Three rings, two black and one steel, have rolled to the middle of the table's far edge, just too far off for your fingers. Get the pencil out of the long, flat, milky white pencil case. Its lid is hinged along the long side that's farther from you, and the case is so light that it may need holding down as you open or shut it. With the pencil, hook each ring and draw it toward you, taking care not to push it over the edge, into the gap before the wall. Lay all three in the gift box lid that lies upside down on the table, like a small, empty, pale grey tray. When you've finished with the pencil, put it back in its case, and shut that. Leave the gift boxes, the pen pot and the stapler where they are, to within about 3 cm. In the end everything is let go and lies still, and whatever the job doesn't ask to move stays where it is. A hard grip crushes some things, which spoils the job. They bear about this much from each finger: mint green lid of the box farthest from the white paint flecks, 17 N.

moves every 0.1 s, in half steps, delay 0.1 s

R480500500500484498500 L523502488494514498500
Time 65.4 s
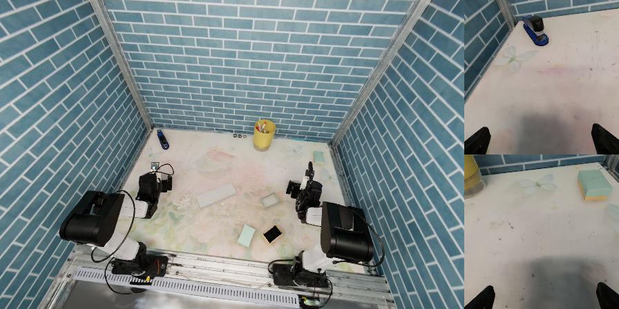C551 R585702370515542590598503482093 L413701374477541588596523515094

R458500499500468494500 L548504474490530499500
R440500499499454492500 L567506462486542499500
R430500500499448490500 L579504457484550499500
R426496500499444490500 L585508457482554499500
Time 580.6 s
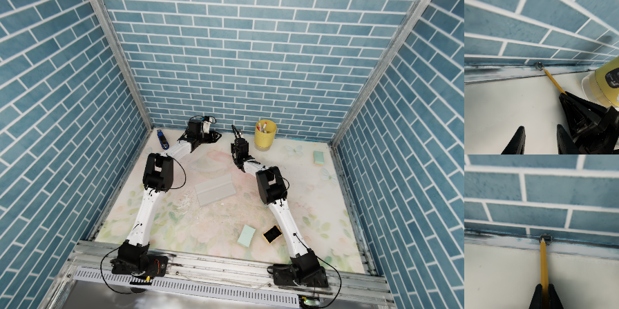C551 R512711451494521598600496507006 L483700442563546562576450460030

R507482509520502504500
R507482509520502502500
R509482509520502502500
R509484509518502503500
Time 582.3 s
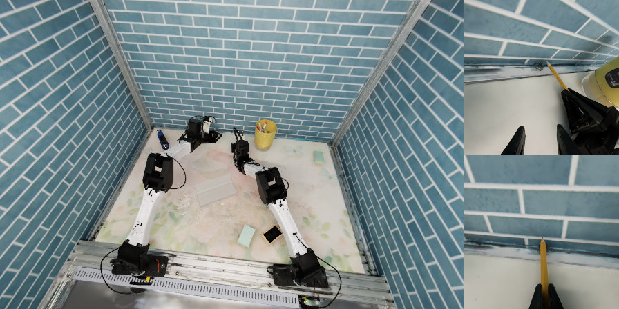C551 R513709452495510599600497506006 L483700442563546562576450460030

R500496500
R498496500
R500496500
R500496500
R500496500
R498488500498498500500
R496482500494498500500
R496472502490498499500
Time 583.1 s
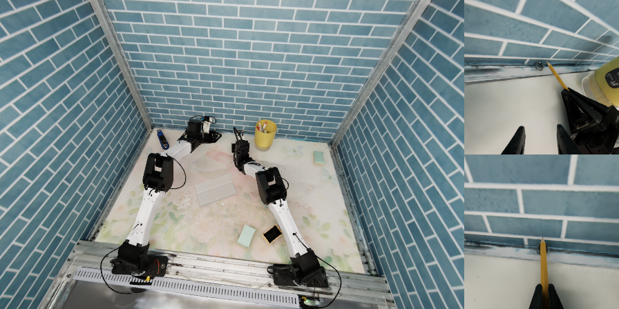C551 R513710453495511599600497505006 L483700442563546562576450460030

R494460502486498499500
R494448504484498499500
R495434506486498499500
R493420509490498501500
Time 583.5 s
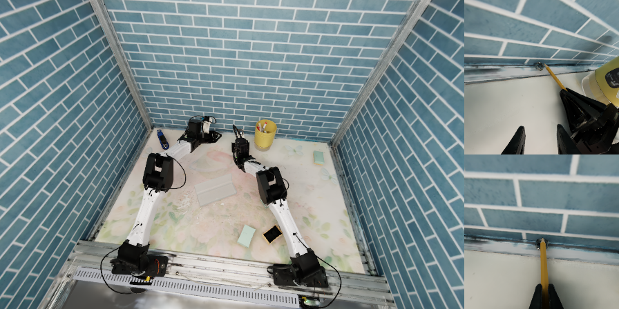C551 R513711453496520598600495505006 L483700442563546562576450460030

R493406513
R489394515504498506500
R483390515511496509500
R479392516517496509500
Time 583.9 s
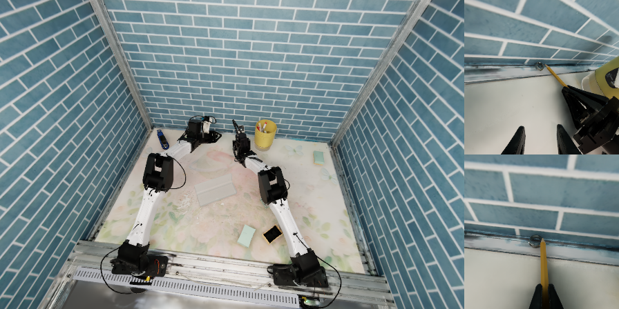C551 R515710454498529596600493504006 L483700442563546562576450460030

R479400514519496509500
R479404512519494509500
R479406512521494508500
R479404514525494508500
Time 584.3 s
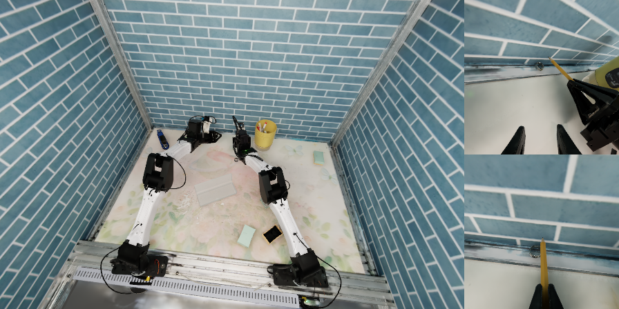C551 R515706455498529596600493504006 L483700442563546562576450460030

R479398516527494510500
R479394518531494510500
R479394518533494509500
R479398516535494509500
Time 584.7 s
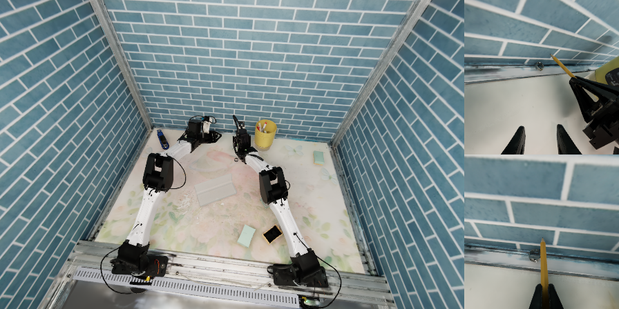C551 R515704456498528596600494504006 L483700442563546562576450460030

R477400516535494507500
R477406514531494508500
R479408512531494508500
R477408512531494508500
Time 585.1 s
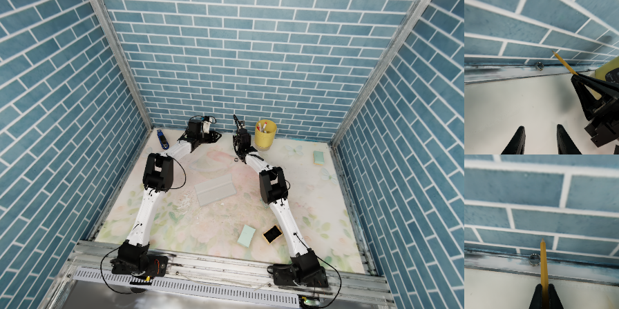C551 R515702456498525597600493504006 L483700442563546562576450460030

R477408512531494508500
R477408512531494510500
R479408512531494510500
R481410512529496510500
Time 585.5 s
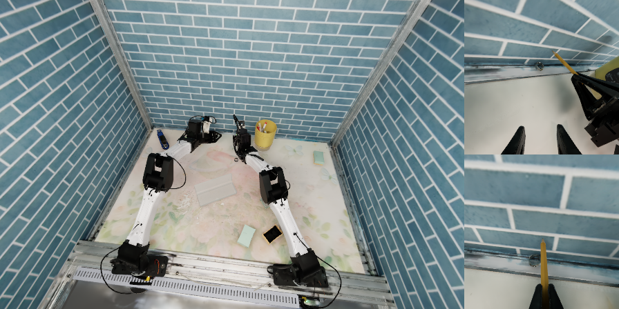C551 R515702457498525597600493504006 L483700442563546562576450460030

R485416511527496510500
R487422511525496508500
R489428509523498508500
R491436507519498507500
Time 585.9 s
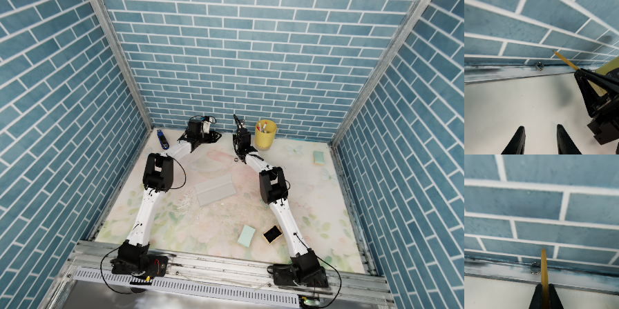C551 R515699457497519598600494504006 L483700442563546562576450460030

R494446504515498507500
R496458502508498503500
R498468502
R500480500
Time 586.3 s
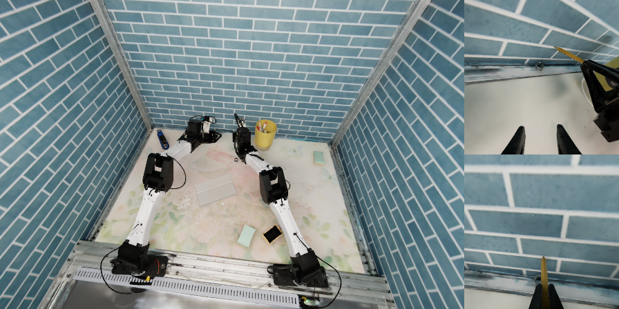C551 R514693458495512599600496505006 L483700442563546562576450460030

R502496498
R504512498494502498500
R504524498492502497500
R504534498492502497500
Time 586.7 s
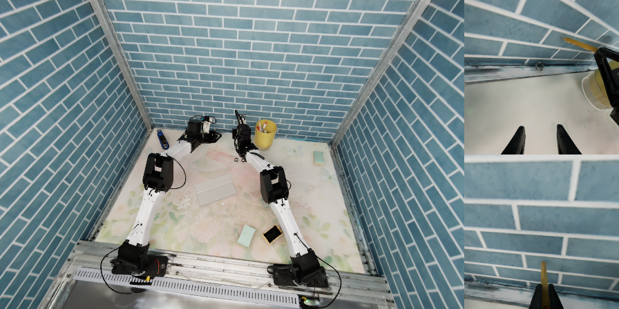C551 R513687459494508600600498506006 L483700442563546562576450460030

R504536498490502497500
R504536498492502497500
R502534498492502497500
R502530498494502498500
R502530498494500498500
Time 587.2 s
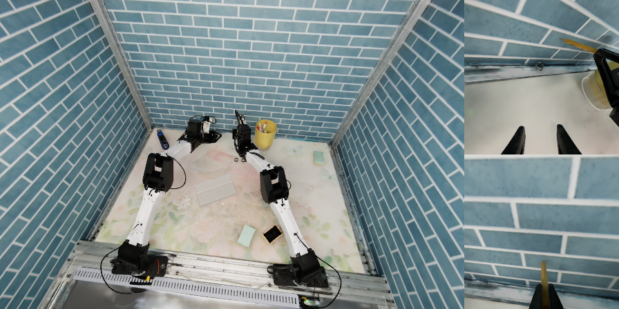C551 R514688459495509599600497505006 L483700442563546562576450460030

R500526498
R500524498
R500524498
R500524498
R500518500
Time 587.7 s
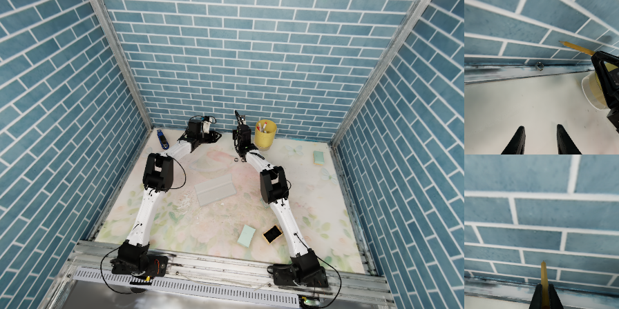C551 R514689458495511599600497505006 L483700442563546562576450460030

R500512500
R498508500
R498508500
R498516494496500500504
R497522488
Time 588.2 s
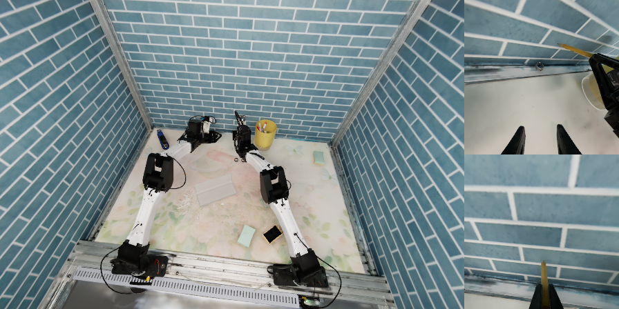C551 R514690458495512599600496505006 L483700442563546562576450460030

R495526484492500501500
R491504485496500502500
R487474487502500504500
R485466487502500506500
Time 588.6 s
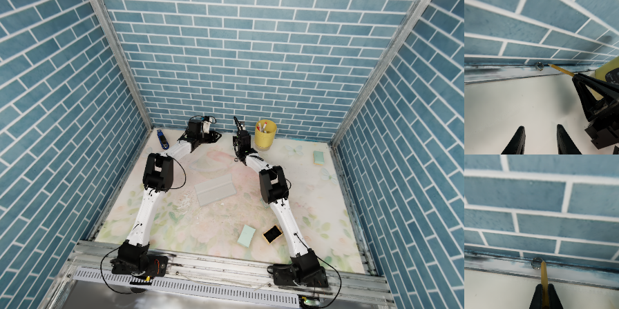C551 R515701456496520598600494506006 L483700442563546562576450460030

R483452493491500507500
R484434501478502506500
R486444499480500506500
R487472493486500505500
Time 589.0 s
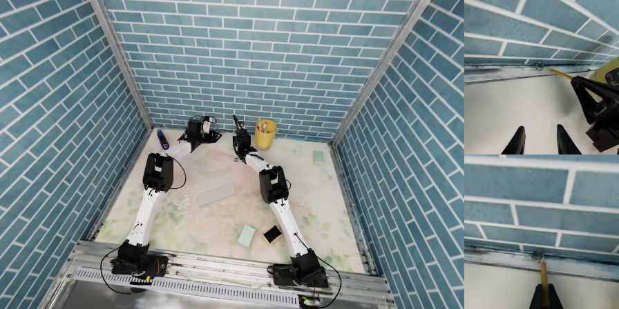C551 R514698456496526597600495505006 L483700442563546562576450460030

R492542481482498499500
R494554480484498499500
R493526489494498500500
R492504497
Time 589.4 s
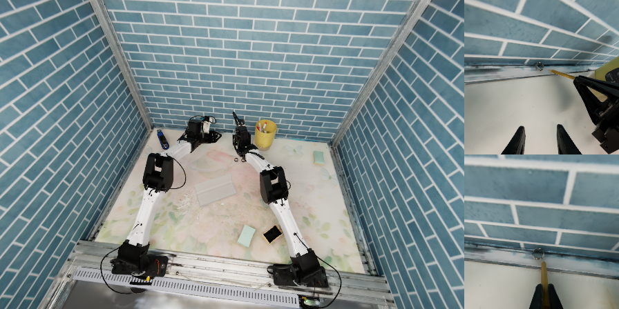C551 R514702455497533594600495505006 L483700442563546562576450460030

R490490499
R492494499
R492498499
R492500499
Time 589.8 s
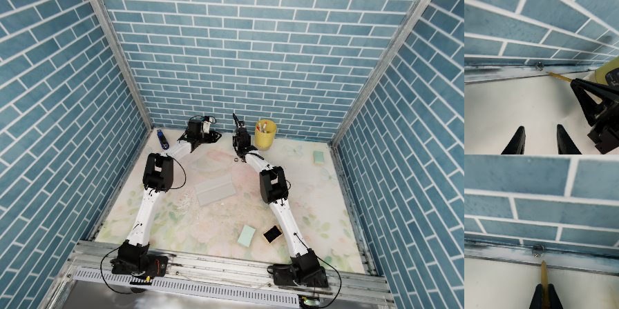C551 R514704455496532595600495505006 L483700442563546562576450460030

R492502499
R492506497
R492508497
R492510499
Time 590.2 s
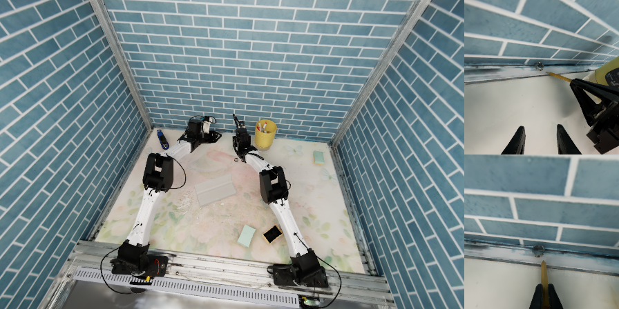C551 R514704455496532595600496505006 L483700442563546562576450460030

R492508497
R492508497
R492508497
R492508497
R492508497
R494508496
R494508496
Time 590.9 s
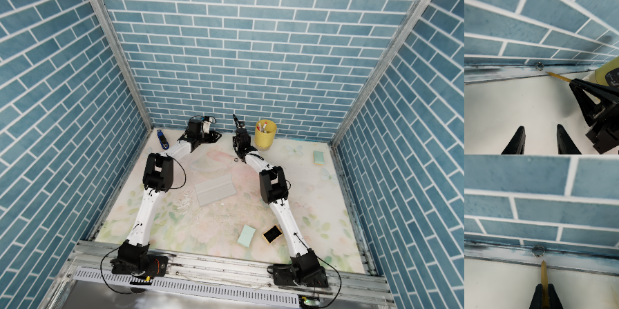C551 R514704455496531595600496505006 L483700442563546562576450460030

R494508496
R494506496
R494506496
R496506496
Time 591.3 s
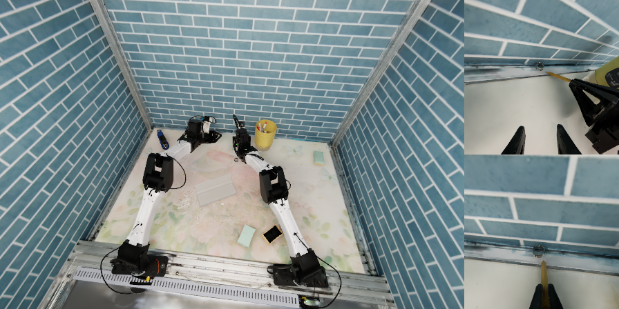C551 R514704455496531595600497505006 L483700442563546562576450460030

R496506496
R496506498
R496506498
R496506498
R496506498
R498506498
R498504498
R498506498
R498504498
R498504498
R498504498
R498504498
R498504498
R498500496
R498494496
R498490496500500500500
R496484496502500500500
R496482496504500500500
R494480496506500502500
R494480496508500501500
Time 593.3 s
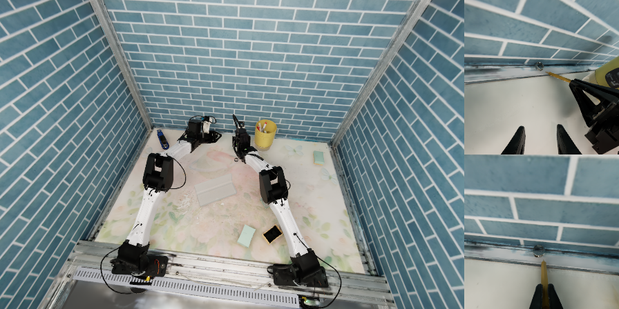C551 R514704455497530595600496504006 L483700442563546562576450460030

R494478496510498501500
R492478497510498501500
R492478497510498501500
R492478495510498499500
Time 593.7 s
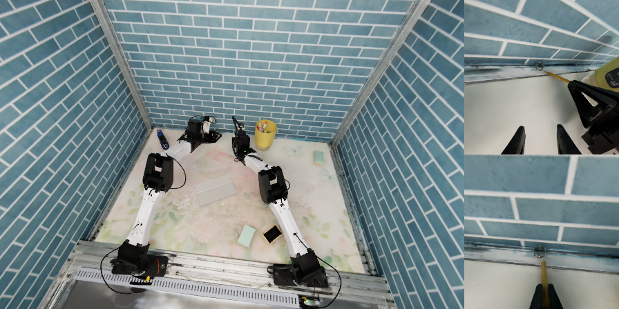C551 R514705454498527596600497503006 L483700442563546562576450460030

R492480495512496499500
R492480495506496500500
R492480497
R492482497
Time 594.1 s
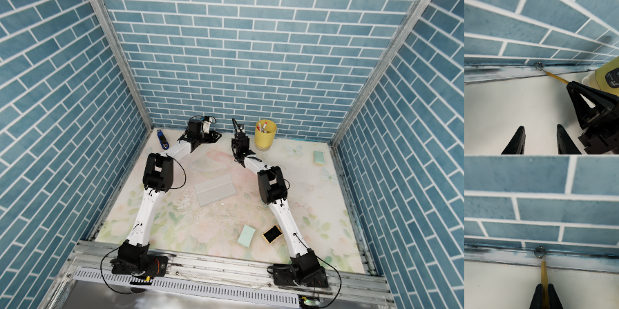C551 R513705454498523597600497503006 L483700442563546562576450460030

R492484497
R490486497
R490488497
R490490497
R490494497
R490494497
R490492497
R492494497
R492494499
R492494499
R492494497
R492494499
R492494499
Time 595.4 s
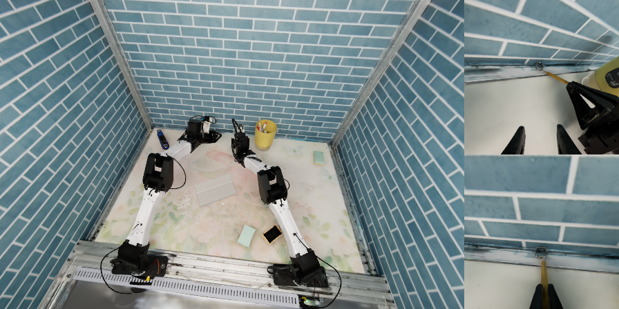C551 R513705454498523597600497503006 L483700442563546562576450460030

R494494498
R498494498
R502496500
R504496500
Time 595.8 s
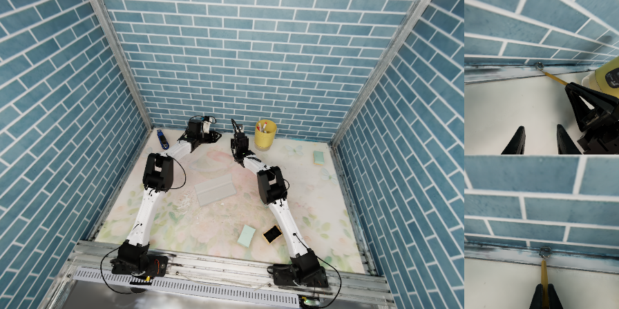C551 R512705454496523597600497505006 L483700442563546562576450460030

R504496500
R504494500
R504496500
R504496500
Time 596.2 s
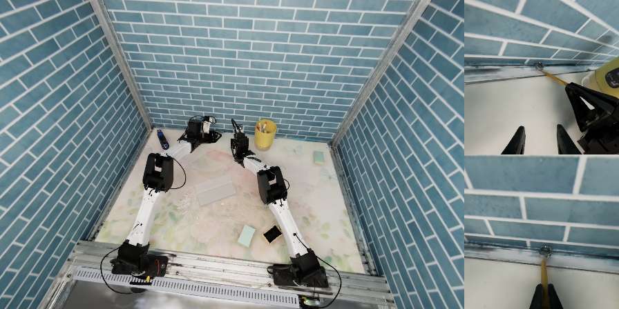C551 R512705454496523597600497505006 L483700442563546562576450460030

R504496502
R504496502
R504496502
R504500502
R506502502
R508502501
R508504501
R510504503
R512506503
R512506503
R514506503
R516506505
R516506505
R519506507
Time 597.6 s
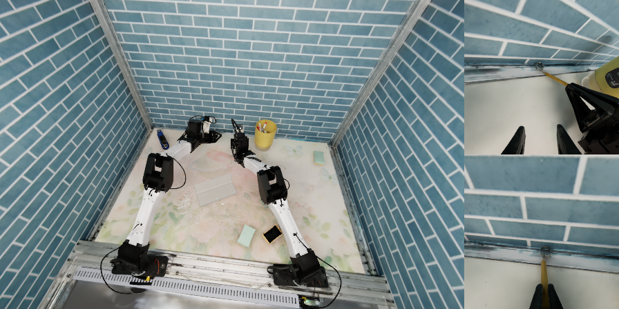C551 R512705454495523597600497506006 L483700442563546562576450460030

R519506507
R519506507
R521508506
R519506507
R519506507
R519506507
R516506505
R512506503
